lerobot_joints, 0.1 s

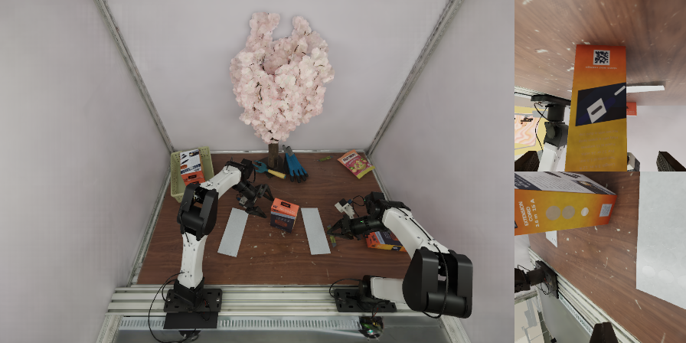R joints -8 75 46 -64 -50 -8, 205 -203 129, 7 76 -65, 0 -65 -76, 2. L joints -23 123 97 -65 50 -90, 327 31 108, -31 -70 -64, 92 -38 -3, 87. Camera -120 59 887, 64 2 -77, 0 -100 -2
{"right_j1.pos": -7.9, "right_j2.pos": 75.5, "right_j3.pos": 46.4, "right_j4.pos": -64.0, "right_j5.pos": -49.7, "right_j6.pos": -7.9, "right_grip.pos": 2, "left_j1.pos": -23.1, "left_j2.pos": 123.2, "left_j3.pos": 97.3, "left_j4.pos": -65.4, "left_j5.pos": 49.7, "left_j6.pos": -89.7, "left_grip.pos": 94}

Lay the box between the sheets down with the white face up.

{"right_j1.pos": -8.7, "right_j2.pos": 76.9, "right_j3.pos": 48.1, "right_j4.pos": -67.8, "right_j5.pos": -53.4, "right_j6.pos": -12.9, "right_grip.pos": 3, "left_j1.pos": -21.8, "left_j2.pos": 121.7, "left_j3.pos": 100.4, "left_j4.pos": -72.8, "left_j5.pos": 44.5, "left_j6.pos": -78.0, "left_grip.pos": 95}
